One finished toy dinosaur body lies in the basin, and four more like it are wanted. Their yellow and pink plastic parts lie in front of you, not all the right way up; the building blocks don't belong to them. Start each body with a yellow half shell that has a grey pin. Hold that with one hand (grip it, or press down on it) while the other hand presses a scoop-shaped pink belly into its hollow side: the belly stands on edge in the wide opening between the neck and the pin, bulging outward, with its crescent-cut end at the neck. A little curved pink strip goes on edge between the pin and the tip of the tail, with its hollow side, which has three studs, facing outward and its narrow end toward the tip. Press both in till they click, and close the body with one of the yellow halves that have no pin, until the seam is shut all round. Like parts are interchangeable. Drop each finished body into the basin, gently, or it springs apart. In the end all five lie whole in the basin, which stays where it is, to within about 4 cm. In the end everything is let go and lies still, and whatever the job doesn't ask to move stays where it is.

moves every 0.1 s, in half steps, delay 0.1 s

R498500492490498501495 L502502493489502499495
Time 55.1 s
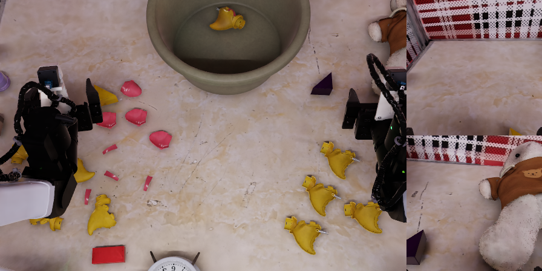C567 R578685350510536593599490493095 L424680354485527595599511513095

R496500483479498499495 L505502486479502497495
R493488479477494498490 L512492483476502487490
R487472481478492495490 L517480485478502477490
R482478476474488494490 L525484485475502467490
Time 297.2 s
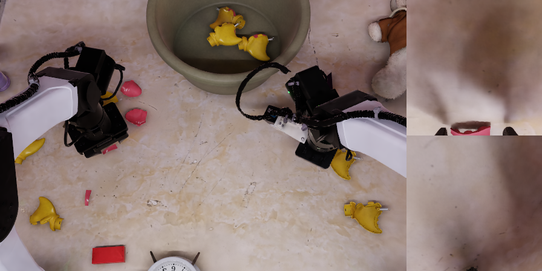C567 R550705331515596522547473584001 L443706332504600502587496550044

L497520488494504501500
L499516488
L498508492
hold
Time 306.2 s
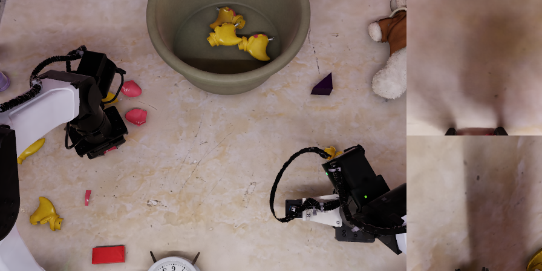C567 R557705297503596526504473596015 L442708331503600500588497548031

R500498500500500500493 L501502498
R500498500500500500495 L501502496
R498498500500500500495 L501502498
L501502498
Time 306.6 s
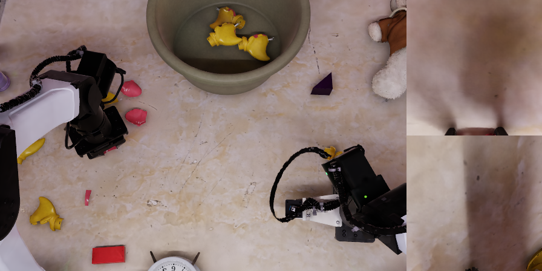C567 R557705297503596526504473596001 L442708331503600500588497548031

L501502496
L501502496
L501502496
R500500502500500500505 L501502498
R500500502 L501502498
L501502496
L501502496
L501502496
L501502498
L501502498
L501502498
R500498500500500500524 L501502498
R500498500500500500524
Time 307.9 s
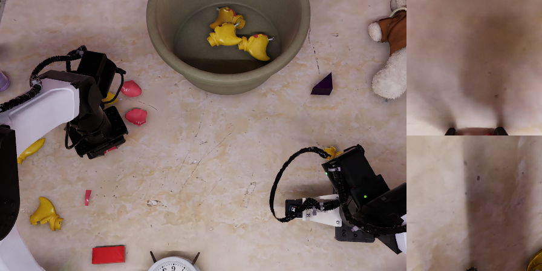C567 R557705297503596526504474596005 L442708331503600500588497548031

R500498500500500500515
hold
hold
L500502498
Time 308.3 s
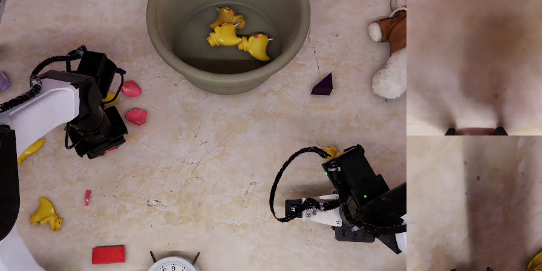C567 R557705297503596526504474596024 L442708331503600500588497548031

R511486477490500494500
R524476455479500489500 L499502496
R521452460483500492500 L501502498
R516436467488502495500 L501502498
R500424492504500501500
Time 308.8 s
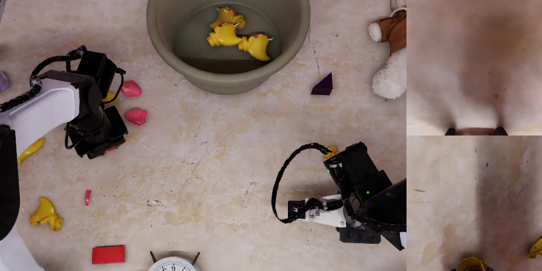C567 R558700295506597522504478598024 L442708331503600500588497548031

R487418514514502507500
R487454505512502507500 L501502498
R490488492507500504500 L501502496
R499516480500500500500 L501502498
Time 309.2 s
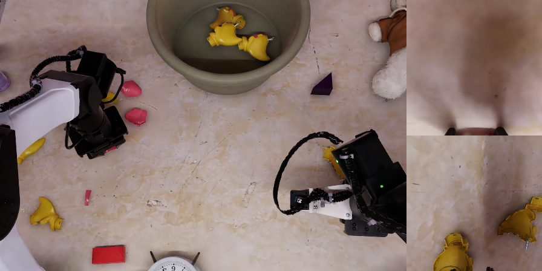C567 R556688297502596528505472596024 L442708331503600500588497548031

R506530476495502497500
R508524483495504497500
R506516490
R503510495
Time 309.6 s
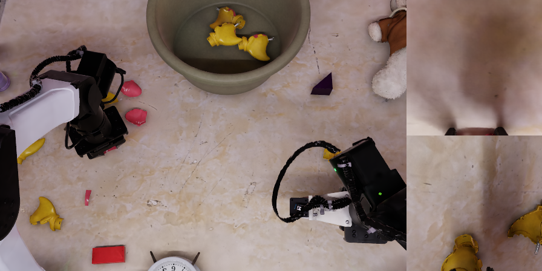C567 R556690295502596526504474596024 L442708331503600500588497548031

R503510495
R503510495
R503510495
R503508495
R500504498
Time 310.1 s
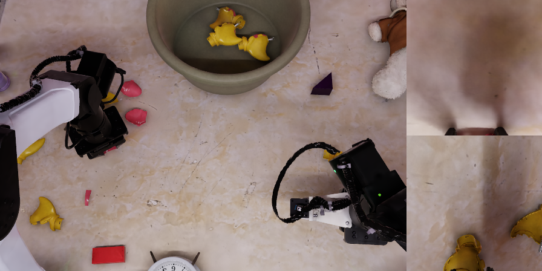C567 R557691294503597525505474597024 L442708331503600500588497548031

hold
hold
hold
hold
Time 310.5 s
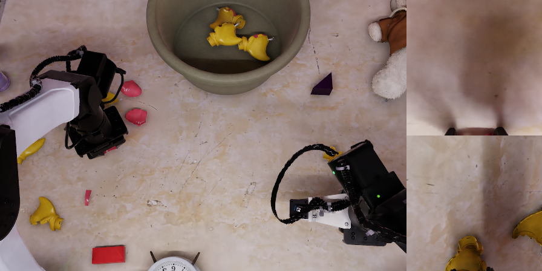C567 R556692294503597526505474596024 L442708331503600500588497548031

hold
R506518500502484500513
R512538499502470500513 L499502496
R511546503500472500507
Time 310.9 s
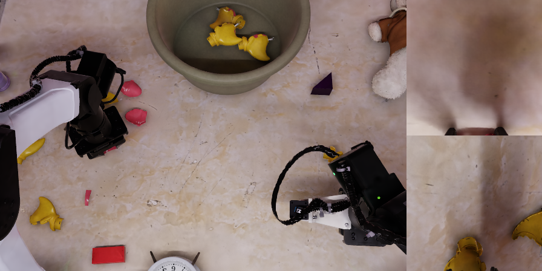C567 R557693294503596527503473596033 L442708331503600500588497548031

R501538512500480502500
R488526519503486503500 L501502498
R488522517501490504500 L501502498
R491522513501494504500 L501502498
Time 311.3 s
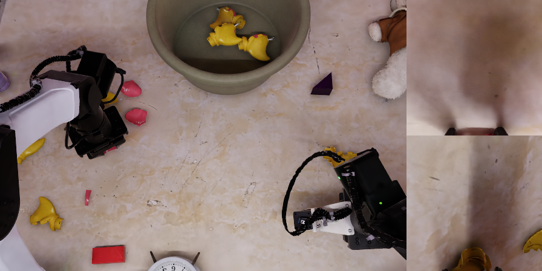C567 R559699294502596527494473596036 L442708331503600500588497548031

R493520512499496504500
R494522510
R494520510
R496518507 L499502496
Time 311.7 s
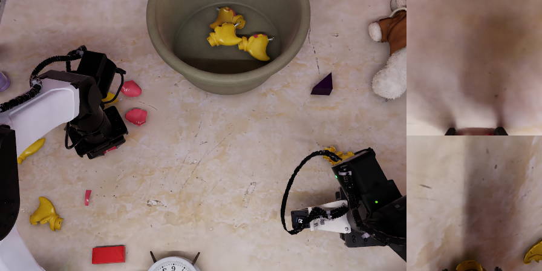C567 R558703295501596527493473596036 L442708331503600500588497548031

R495514505 L500502498
R497510503 L501502498
R496508501 L501502498
R498506499 L501502498
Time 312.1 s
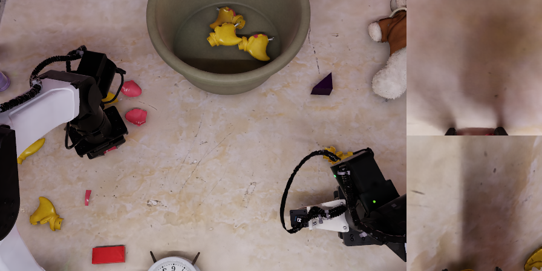C567 R558704296501596528493472596036 L442708331503600500588497548031

R498506499
R497506497
R499506496 L501502498
R499504496 L500502498
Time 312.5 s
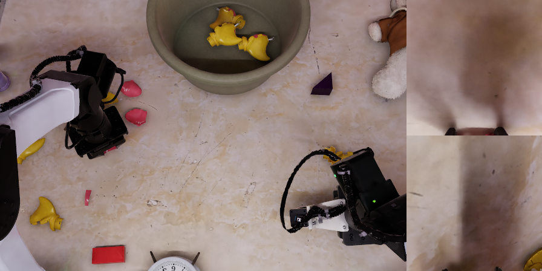C567 R558704296500596528493472596036 L442708331503600500588497548031

L500502498
R498502499500498500495
R500502498500498500495 L501502498
R500500500500500500490
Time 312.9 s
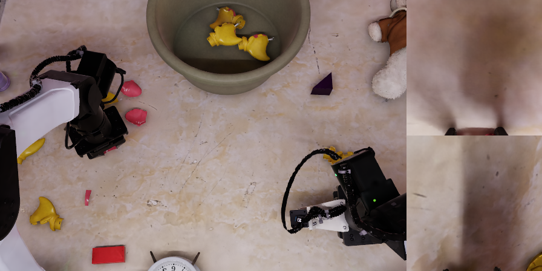C567 R558705296500596527493473596033 L442708331503600500588497548031

R500500500500500500490 L501502498
R500498500500500500490
R500498500500500500490
R500498500500500500490
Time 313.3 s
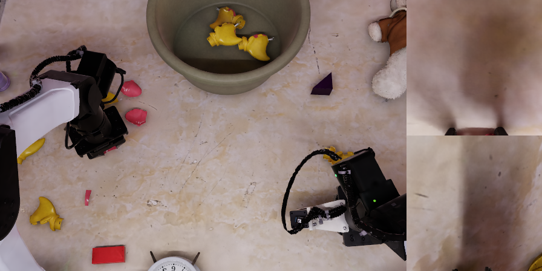C567 R558705296499596527492473596019 L442708331503600500588497548031

R500498502500500500491
R500498502500500500493 L501502498
R500498502500500500495 L499502496
R500498500500500500495 L500502498
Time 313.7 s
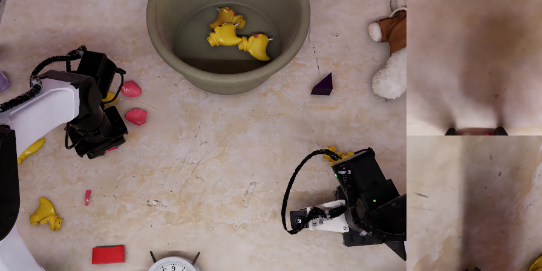C567 R558705296499596527492473596004 L442708331503600500588497548031

L501502498
L501502498
L501502498
hold
R500498502500500500505
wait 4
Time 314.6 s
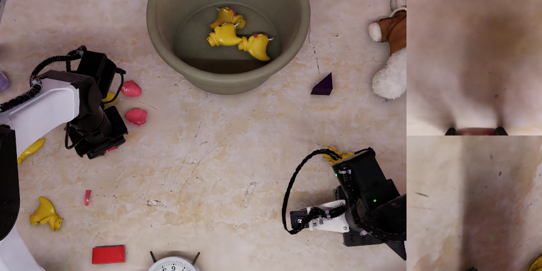C567 R558705296499596526492474596001 L442708331503600500588497548031

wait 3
L500502498
hold
R498500500500500500524 L501502498
R498500500500500500524 L501502498
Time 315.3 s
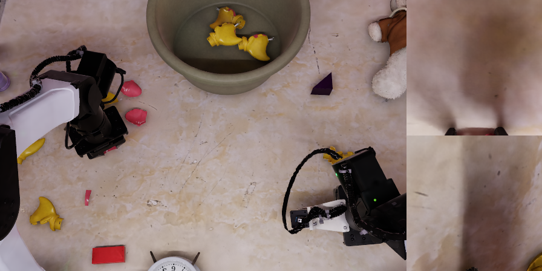C567 R558705296499596526492474596005 L442708331503600500588497548031

R498500500500500500515
hold
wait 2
R511490477490502494500 L501502496
R523478453479502489500 L501502498
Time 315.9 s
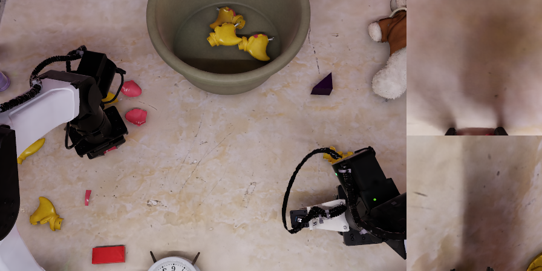C567 R558705296500597526492474596024 L442708331503600500588497548031

R520454458483502490500 L500502498
R518436465488502493500 L500502498
R504424491504502501500 L501502498
R492420510514502505500 L501502498
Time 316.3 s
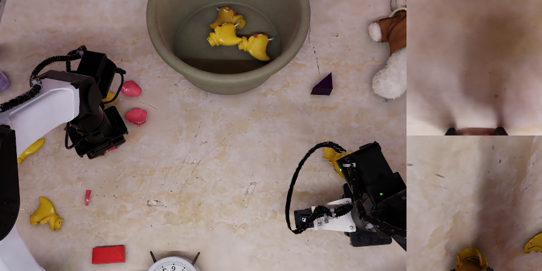C567 R559696294501597523492478597024 L442708331503600500588497548031

R493454504514502505500 L501502498
R494486491507502502500
R503516481500502498500
R511530477495502495500 L500502498
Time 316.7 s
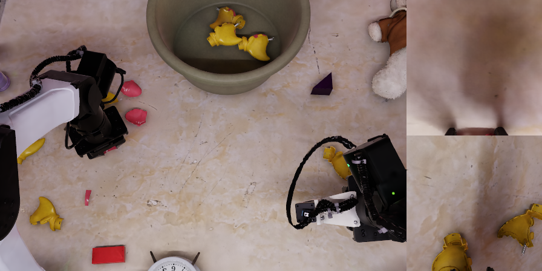C567 R557688295497596529492471595024 L442708331503600500588497548031

R514528480495502495500 L500502498
R509518487 L501502498
R507508494 L501502498
R505508495
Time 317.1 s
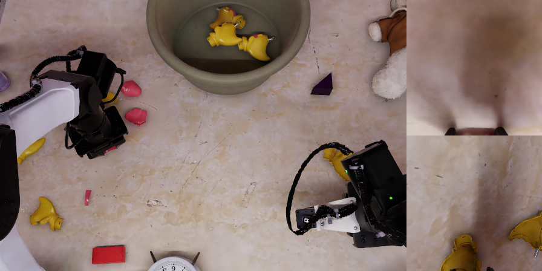C567 R558691293498596526492473596024 L442708331503600500588497548031

R505508495
R505508495
R505506497
R502504500
hold
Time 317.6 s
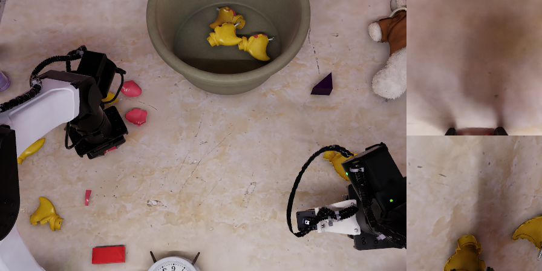C567 R558691292499596526492474596024 L442708331503600500588497548031

L500502498
L501502498
R506518499500486500512
R510536498500472498512 L501502498
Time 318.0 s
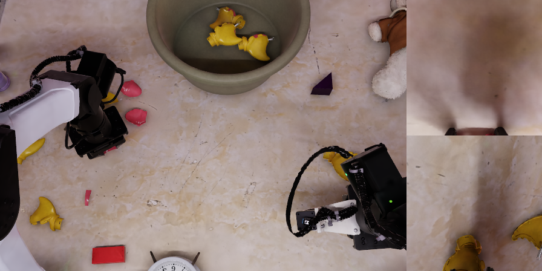C567 R558692292499596527492473596027 L442708331503600500588497548031

R509544502500474498507
R499538511500480502500 L500502498
R490528517503486503500
R487522516501492506500 L501502498
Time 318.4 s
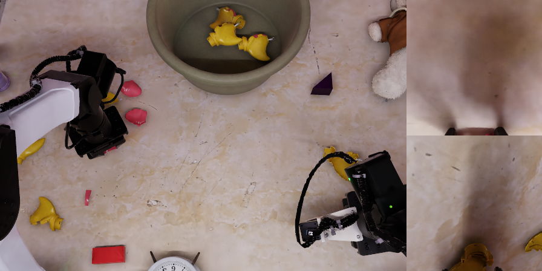C567 R560699292499597526483474595036 L442708331503600500588497548031

R491520513501494506500 L501502498
R491520513501496504500 L501502498
R494520510 L500502498
R494520510 L500502498
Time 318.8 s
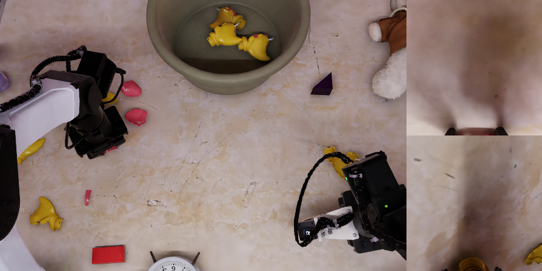C567 R559702293498596527482473595036 L442708331503600500588497548031

R494516508 L501502498
R495512505 L501502498
R497508505 L501502498
R497504503
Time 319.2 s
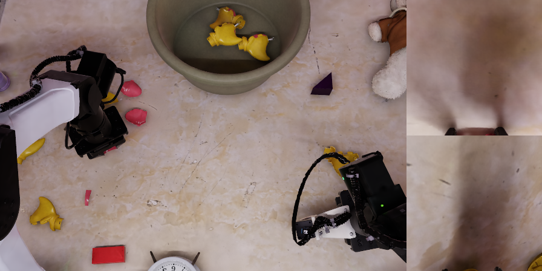C567 R559704294498596527482473594036 L442708331503600500588497548031

R498504500 L500502498
R500504498 L501502498
R499504496 L501502498
R499504496 L501502498
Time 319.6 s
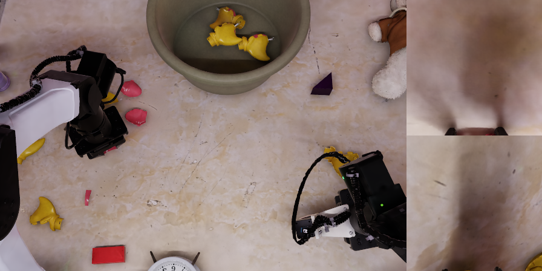C567 R559704295497596528482472594036 L442708331503600500588497548031

R497504497
hold
hold
hold
